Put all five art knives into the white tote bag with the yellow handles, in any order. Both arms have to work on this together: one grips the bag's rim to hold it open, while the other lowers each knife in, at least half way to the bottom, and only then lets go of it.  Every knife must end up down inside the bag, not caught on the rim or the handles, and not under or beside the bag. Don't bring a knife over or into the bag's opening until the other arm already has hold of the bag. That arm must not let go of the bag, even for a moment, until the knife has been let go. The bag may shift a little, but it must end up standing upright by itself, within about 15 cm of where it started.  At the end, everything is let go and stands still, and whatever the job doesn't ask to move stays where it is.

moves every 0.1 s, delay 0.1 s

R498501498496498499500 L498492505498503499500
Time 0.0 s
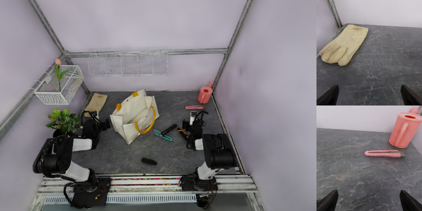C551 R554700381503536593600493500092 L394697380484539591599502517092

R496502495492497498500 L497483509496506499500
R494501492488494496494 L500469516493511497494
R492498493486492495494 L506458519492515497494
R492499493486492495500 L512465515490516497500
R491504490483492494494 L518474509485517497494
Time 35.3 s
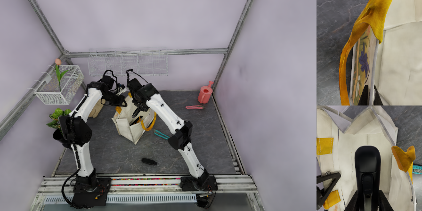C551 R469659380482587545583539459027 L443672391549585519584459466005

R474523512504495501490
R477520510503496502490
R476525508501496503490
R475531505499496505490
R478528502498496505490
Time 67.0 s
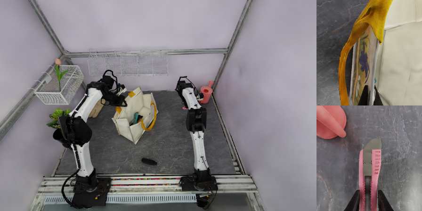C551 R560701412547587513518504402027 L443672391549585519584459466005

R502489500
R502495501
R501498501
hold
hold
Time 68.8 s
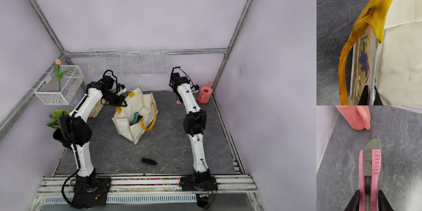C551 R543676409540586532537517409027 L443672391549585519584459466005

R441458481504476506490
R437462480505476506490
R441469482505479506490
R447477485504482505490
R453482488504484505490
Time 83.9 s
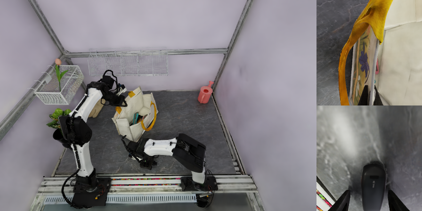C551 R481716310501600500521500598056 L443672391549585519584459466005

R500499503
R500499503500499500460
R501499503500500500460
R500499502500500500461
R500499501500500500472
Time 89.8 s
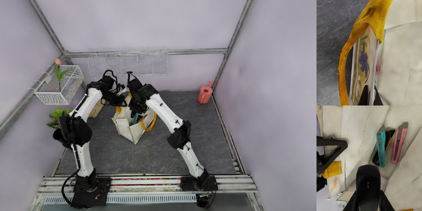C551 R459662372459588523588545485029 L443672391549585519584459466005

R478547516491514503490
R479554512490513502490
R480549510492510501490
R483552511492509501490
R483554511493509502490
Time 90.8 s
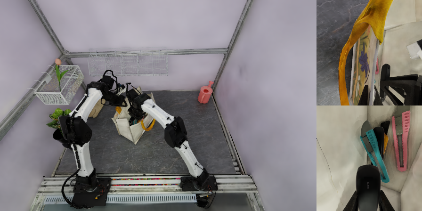C551 R453687377462591517581541458029 L443672391549585519584459466005

R492535507497502501490
R494532507497502501490
R495530507497502501490
R495529508497502500490
R496531507497502500490
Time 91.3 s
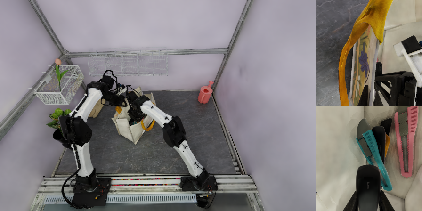C551 R452692378461591515580541456029 L443672391549585519584459466005

R497532507497502499490
R496529507498502500490
R497528506498502500490
R497526505498502500520
R498525504497502500520
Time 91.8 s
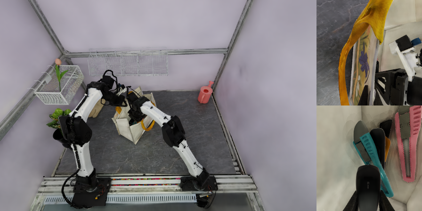C551 R451696379462591515579541454030 L443672391549585519584459466005

R498522505498502500518
R499523504
R499523503
R499523503497501499500
R500520502
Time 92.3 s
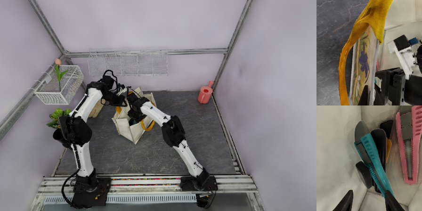C551 R451697379461591515578541453048 L443672391549585519584459466005

R500515502
R500506501
hold
R499498500
hold
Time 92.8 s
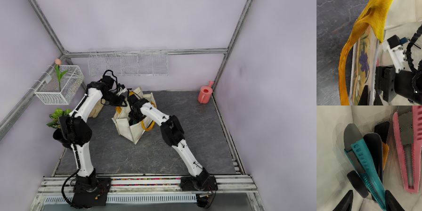C551 R451702380462592513578539452048 L443672391549585519584459466005

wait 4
R500490498502500500500
R500481496
R500467492504500499500
R501452489506500498500
R501450490507500499500
R502444488510503495500
R506442487512506490500
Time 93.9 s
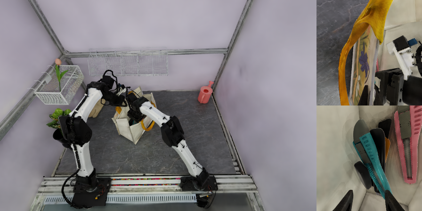C551 R451696379463592515579539453048 L443672391549585519584459466005

R512451496516508486500
R520469502517510482500
R531496510516510476500
R535501518517509475500
R533487523520506478500
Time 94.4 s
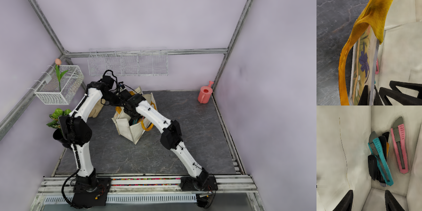C551 R453681379477591535580538454048 L443672391549585519584459466005

R530475524522502480500
R522475517518500485500
R518465508515499489500 L500500499500500500537
R516453500514498493500 L500500500500500500537
R514448496513497495500 L499500499499500500524
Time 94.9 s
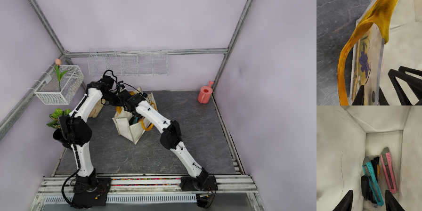C551 R460678385494586551586530458048 L443672392549585520584459465027

R517441487512497496500 L499501497
R520439480510497496500 L499501497
R521445478509497495500 L500501496
R524451474507498493500 L496495495499499500500
R526456471505498492500 L492488494
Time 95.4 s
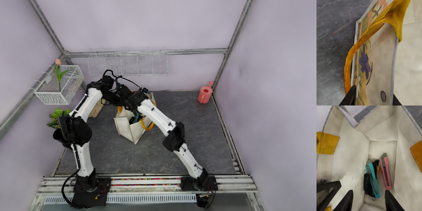C551 R464662381494581559588532464048 L443672392549585520584459465040

R526462472504498492500 L491484494
R531454466505497492500 L483469492502499500500
R537445461506497492500 L475458489503499499500
R532454468506498493500 L476458488502499499505
R524469479505499494500 L481466486501499499505
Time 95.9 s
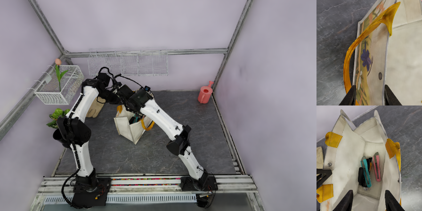C551 R471650370496580561591528468048 L438665391549584522585459466040

R516483491504500495500 L488476485
R511491496503500495500 L493485486
R510492496503500496500 L493486489
R509492496503500496500 L493488492
R507492496502500497500 L493491493
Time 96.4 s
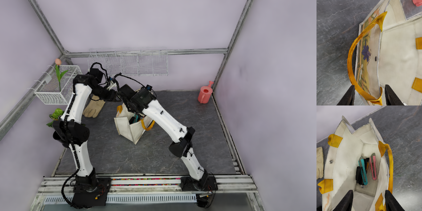C551 R474646368499579562592526469048 L434656388549584523585460465044

R505490497 L493492494
R503491498 L494495496499499499500
R502495500 L495501497
R500497500 L497504498
R499498500 L498504498
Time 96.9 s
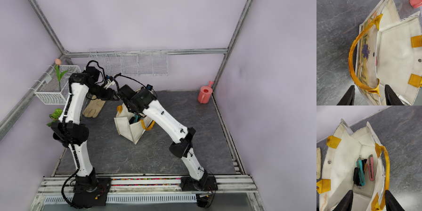C551 R476644367501577563592524470048 L432652387549583525585460465044

L498503498
R499502500 L498503498
R499502500 L498504498
R499502500 L498504498
R499502500 L499502499
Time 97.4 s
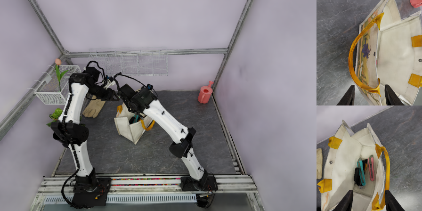C551 R476643367500577564592525470048 L432653387550584524585459466044

R499502500
R499502500 L500498500
R499502500 L500498500
L500498500
L500498500
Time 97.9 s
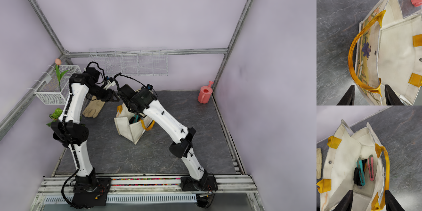C551 R476644367501577563592524470048 L431653386550584523585459466044

hold
hold
L500498500
L500498500
hold
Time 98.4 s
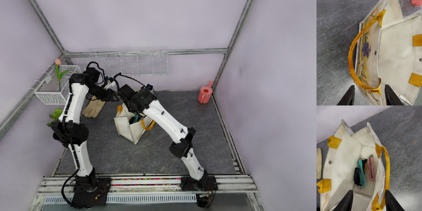C551 R476644367500577563592524470048 L431653386550584523585459466044

hold
hold
hold
hold
hold
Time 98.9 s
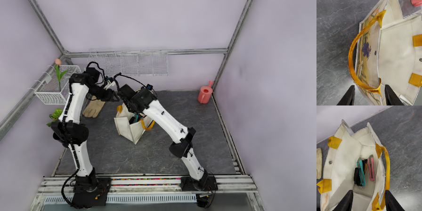C551 R476644367500577564592524470048 L431653386550584523585459466044

hold
hold
hold
hold
hold
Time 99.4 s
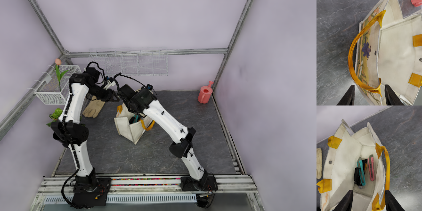C551 R476644367500577563592524470048 L431653386550584523585459466044

done
